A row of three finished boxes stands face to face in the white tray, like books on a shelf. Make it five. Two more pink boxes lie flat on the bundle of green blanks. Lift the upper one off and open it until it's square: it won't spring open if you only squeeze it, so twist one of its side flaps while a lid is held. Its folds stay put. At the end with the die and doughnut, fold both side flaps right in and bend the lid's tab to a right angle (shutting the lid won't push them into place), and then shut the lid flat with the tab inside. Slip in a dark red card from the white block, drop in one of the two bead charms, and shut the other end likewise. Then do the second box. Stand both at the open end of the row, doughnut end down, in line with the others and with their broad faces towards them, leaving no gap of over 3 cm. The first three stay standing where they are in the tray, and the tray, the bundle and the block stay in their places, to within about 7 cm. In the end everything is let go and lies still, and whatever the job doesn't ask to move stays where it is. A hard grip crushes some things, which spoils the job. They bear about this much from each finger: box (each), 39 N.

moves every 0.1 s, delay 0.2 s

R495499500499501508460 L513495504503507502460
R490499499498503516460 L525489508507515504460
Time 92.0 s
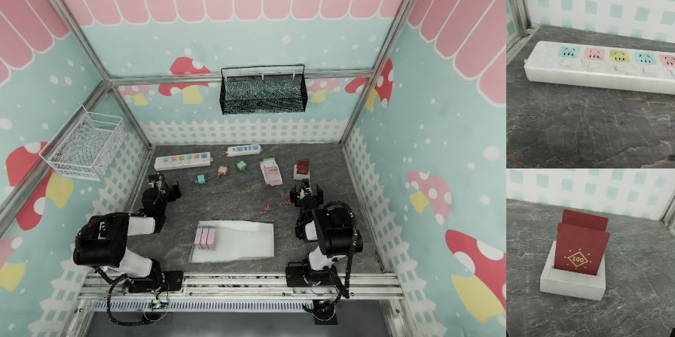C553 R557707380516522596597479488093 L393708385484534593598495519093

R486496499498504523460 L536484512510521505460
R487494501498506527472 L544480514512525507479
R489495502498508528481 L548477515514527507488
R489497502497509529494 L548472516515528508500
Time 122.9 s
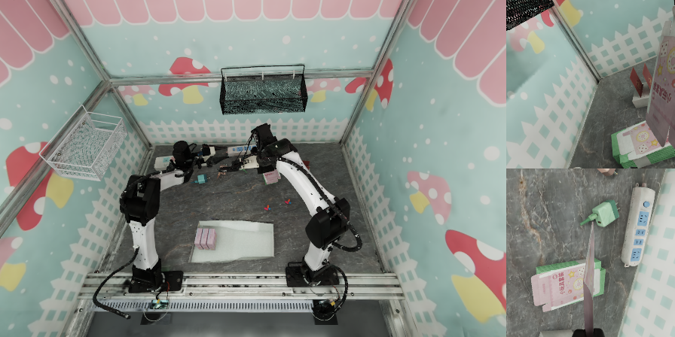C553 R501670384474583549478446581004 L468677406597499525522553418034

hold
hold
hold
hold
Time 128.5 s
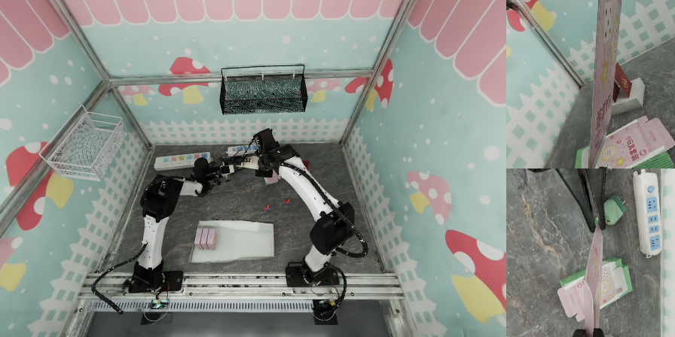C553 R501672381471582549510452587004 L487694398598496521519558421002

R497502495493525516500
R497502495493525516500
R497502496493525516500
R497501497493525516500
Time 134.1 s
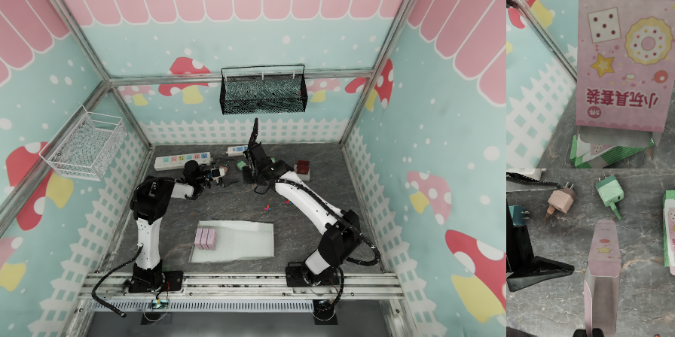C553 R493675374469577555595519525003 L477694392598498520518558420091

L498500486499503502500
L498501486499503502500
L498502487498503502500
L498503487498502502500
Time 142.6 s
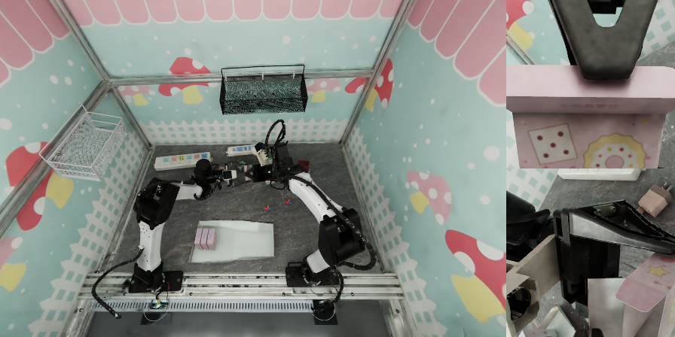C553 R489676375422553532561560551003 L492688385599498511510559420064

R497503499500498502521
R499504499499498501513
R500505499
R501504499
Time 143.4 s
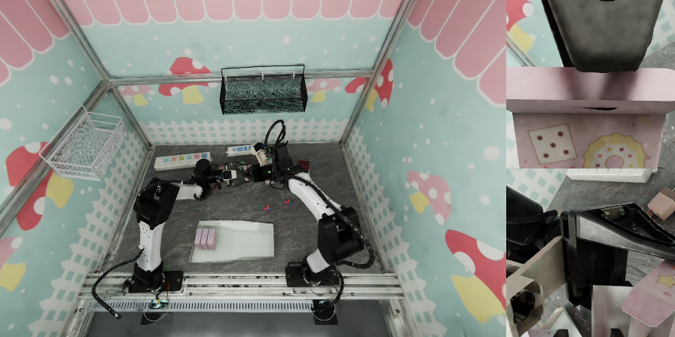C553 R488676375419551530558562553024 L492688385599498511510560420064

R499500497
R503497496
R506495495
R508494494
R509492494
R509489493
R509487492
R509484492
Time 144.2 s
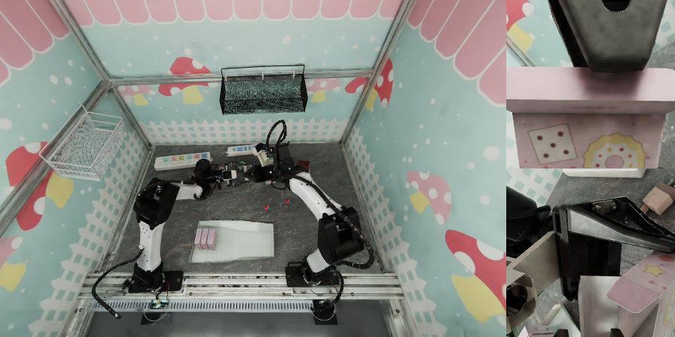C553 R490677375420552529559562551024 L492688385599498511510559420064

R508485492
R505486493
R502487494
R501488495
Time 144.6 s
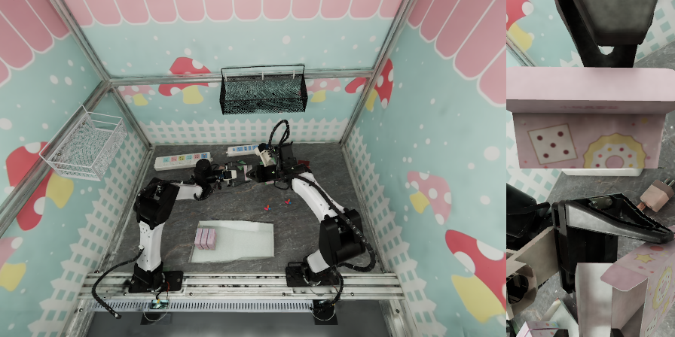C553 R492676374420553529559562551024 L492688385599498511510559420064

R501487495
R501487495
R501488496
R500490499
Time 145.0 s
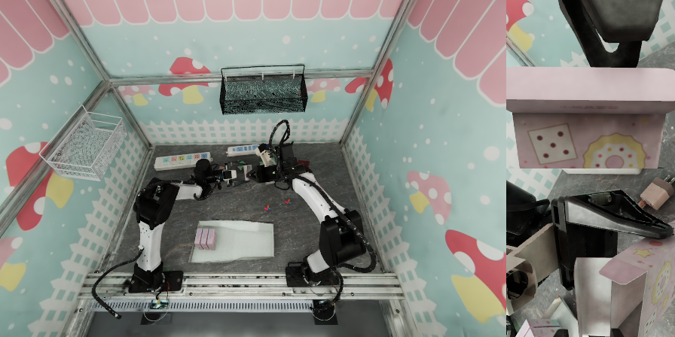C553 R492676373420553529559562551024 L492688385599498511510559420064

R499494501
R499497501
hold
hold
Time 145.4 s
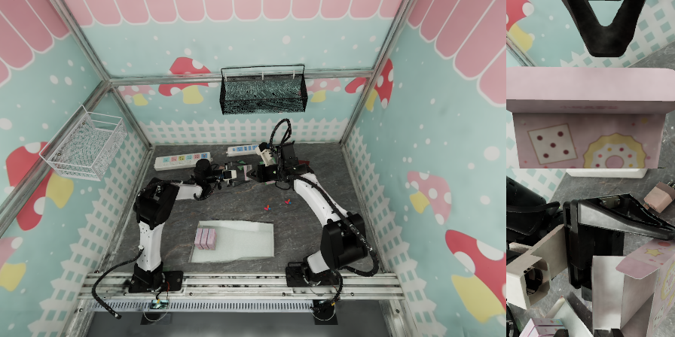C553 R492673372420552529559562552024 L492688385599498511510559420064

hold
R506496508504499493500 L505497508502496496500
R513493516507498487500 L511494516504492492500
R519491523510497480500 L517491523506489489500
R524501526509497476500 L520493530507487487500
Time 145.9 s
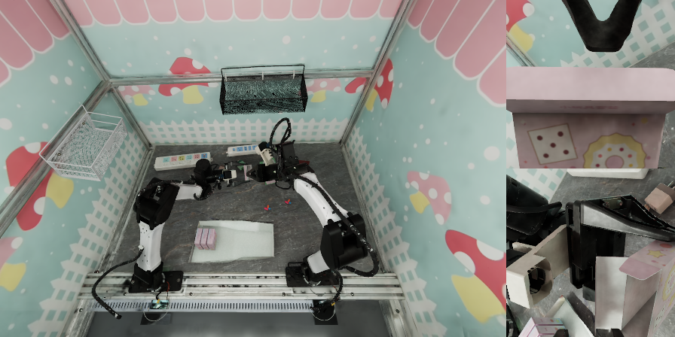C553 R493669373420552530559558556024 L492686386599496512512560421064

R527511523506497472500 L519496533506485487500
R528515522505497471500 L516496535506484486500
R529515521506498470500 L515494535506483486500
R529514519506498472500 L514494533506484486500
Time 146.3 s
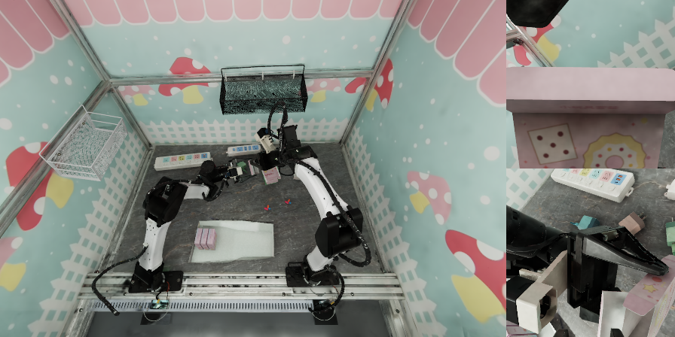C553 R497662381429561535565540565024 L499684391597486520524563426064

R524516513503499477500 L509498526504487489500
R523516513501499480500 L507500523503488490500
R520516512500500482500 L505502522503489491500
R519514514501500483500 L505503521503490492500
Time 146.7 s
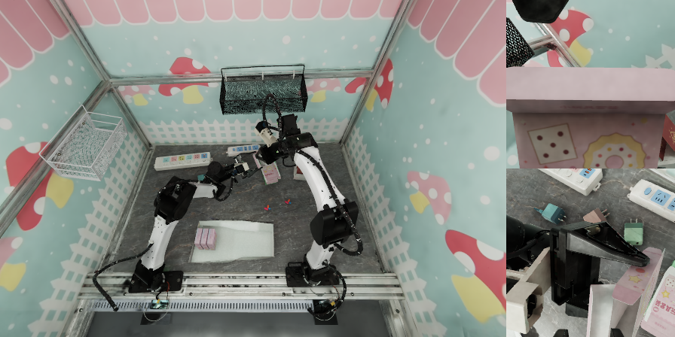C553 R503660387442572539569517570024 L504680399592473530540564435064

R517514512500501485500 L505505518502491493500
R515514510500501487500 L504507515501492494500
R512516507487519499500 L502508512500494495500
R510517506475536512500 L501510509500495497500
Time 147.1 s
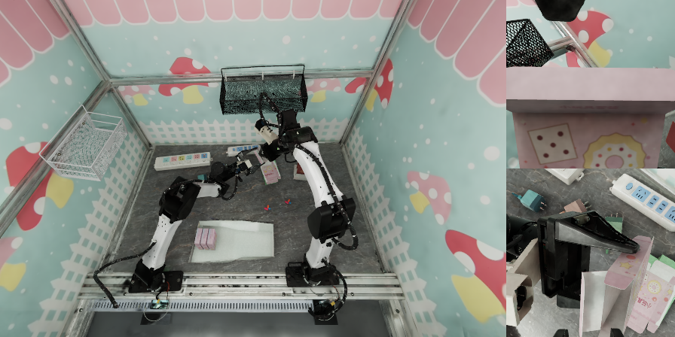C553 R507659390450576542569506572024 L506678403588466535548563440064

R508516505466551522500 L499511508499496498500
R507515506462559527500 L500512507500497498500
R506514506459564529540 L500511506500497498500
R506514506458566531540 L500512506
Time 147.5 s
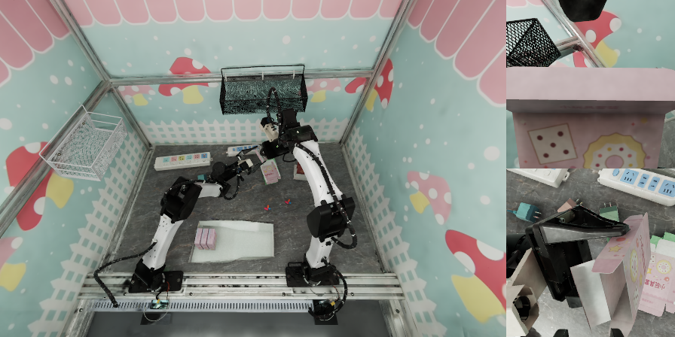C553 R507660390452577541586532541024 L506677404586465536550563441064

R506514506458567531540 L500511505
R506514506458567532530 L500506502
R506514506469549522521
R505514506479532513506 L500496500
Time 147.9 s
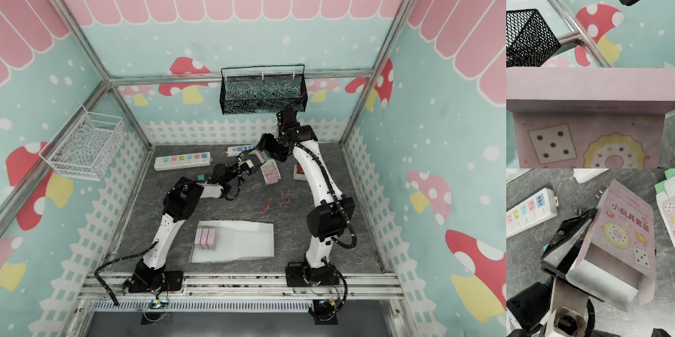C553 R507660390452577541574561472086 L506681405585465539552562441064

R505516508488518505500 L500497499
R504518510492511501500
R504521512494507499500
R504522513496505498500
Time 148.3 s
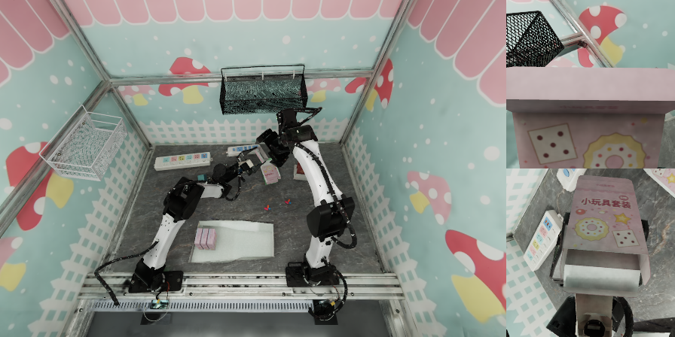C553 R507660390452577541558563449092 L506680405585463538553562442064

R504519512497504498500 L500502500
R504517510498504498500 L500502500
R504517509497504497500
R505518508497504497500
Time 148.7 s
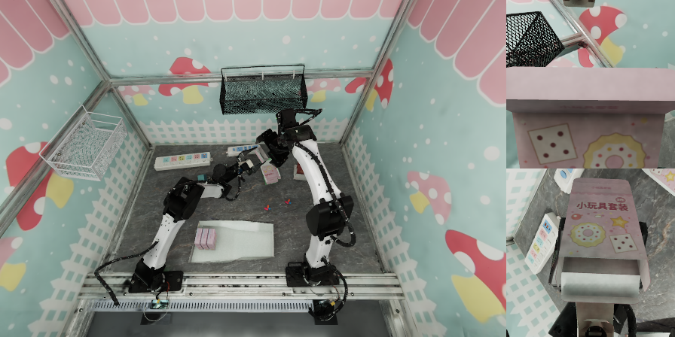C553 R507661391452578541556563446092 L506680405585463538553562442064

R505518508497504497500
R505518508497503497500
R504516507497503497500
R504512505498502498500
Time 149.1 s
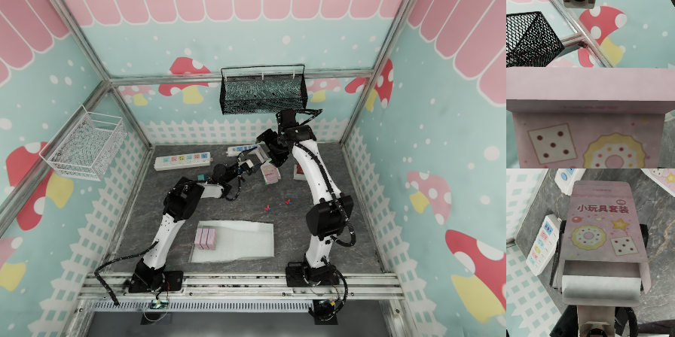C553 R508662392453578541556562445092 L506680405585463538553562442064

R502506502
hold
R500498500
R500497499
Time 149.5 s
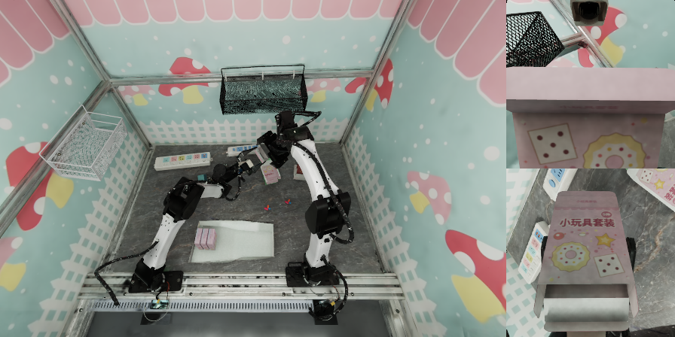C553 R508666393455580540556560443092 L506680405585463538553562442064

R500497499
R500497499
R500498499
R500498499
R500498499
R500498499
R500498499
R500498499
R499498499
R499498499
R499498499
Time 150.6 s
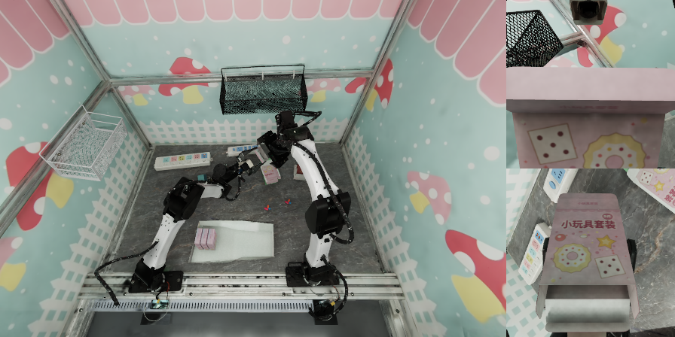C553 R509666394455580540556560443092 L506680405585464538553562442064

R499498499
R499498499
R498501502
R497503504
R496505506501501500500
R495507508
R495509509
R496512509499502500500
R496514509
R496515508
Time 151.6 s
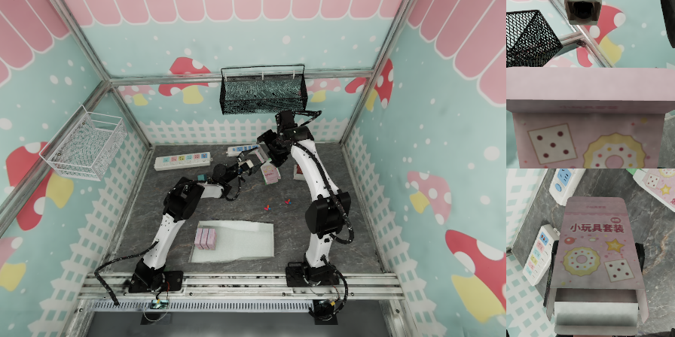C553 R508665395455578542555562444092 L506680405585464538553562442064

R497515506
R497515505
R497515505
R497515505
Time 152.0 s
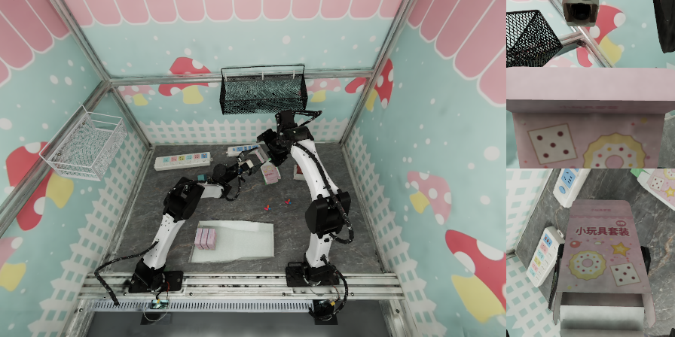C553 R508665396455578544554563444092 L506680405585464538553562442064

R497515505
R497513503
R498508501
R499502500
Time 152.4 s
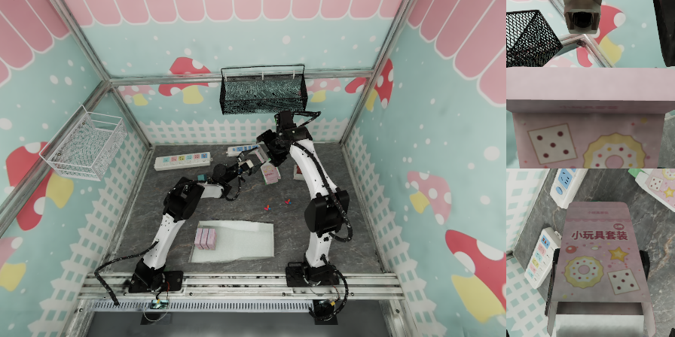C553 R507668397455579542554561442092 L506680405585464538553562442064

hold
hold
hold
hold
